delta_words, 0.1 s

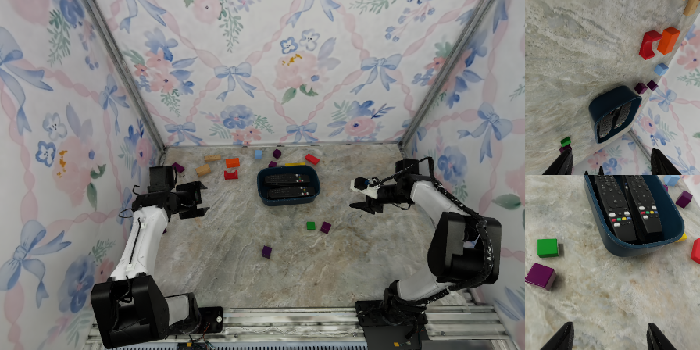R 306 756 471, -69 64 34, 24 -23 94, 52. L -210 703 443, 40 74 55, -12 -55 83, 62. Camera 882, -2 80 61, 100 2 0

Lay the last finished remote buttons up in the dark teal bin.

R right 4 up 15 near 8 tipaway 5 ccw 2 tipleft 2 open 1 L right 0 tipaway 0 open 1
